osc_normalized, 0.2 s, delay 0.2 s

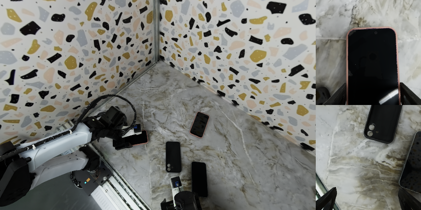R 157 -69 80, 26 38 -89, 83 -55 0, 92. L 196 268 41, 34 -28 -90, -60 -80 3, 74. Camera 120 2 769, 38 35 -86, 67 -74 0

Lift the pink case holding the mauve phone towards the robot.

[0.000, 0.000, 0.000, 0.000, 0.000, 0.000, -1.00, -0.051, -0.058, -0.002, 0.001, 0.002, -0.227, -0.30]
